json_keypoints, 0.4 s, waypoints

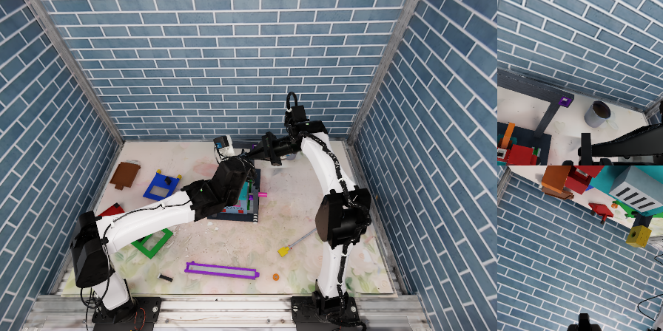R 399 -85 281, 5 89 -45, -90 -16 -42, 9. L 372 -60 307, 94 -19 -27, -5 -89 45, 19. Camera -120 -86 875, 63 1 -78, 0 -100 -2
{"right": {"points": [392.9, -191.6, 334.6, 412.0, -82.3, 286.8, 386.1, -86.8, 274.7]}, "left": {"points": [258.9, -37.1, 339.8, 371.1, -77.4, 316.2, 373.1, -42.9, 298.6]}}

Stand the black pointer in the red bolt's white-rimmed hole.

{"right": {"points": [392.9, -191.6, 334.6, 408.0, -83.0, 285.0, 390.0, -86.1, 276.7]}, "left": {"points": [259.3, -37.6, 340.4, 371.6, -77.2, 316.5, 373.5, -44.6, 299.8]}}
